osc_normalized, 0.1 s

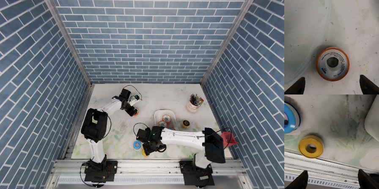R 92 -32 82, -1 -4 -100, 35 -94 3, 80. L 404 124 63, 29 -34 -89, -77 -64 0, 91. Camera -115 50 901, 63 -1 -78, 0 -100 1

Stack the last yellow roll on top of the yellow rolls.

[-0.009, 0.040, -0.009, 0.004, -0.003, -0.005, -0.71, 0.000, -0.002, -0.001, 0.000, 0.000, 0.000, -0.98]
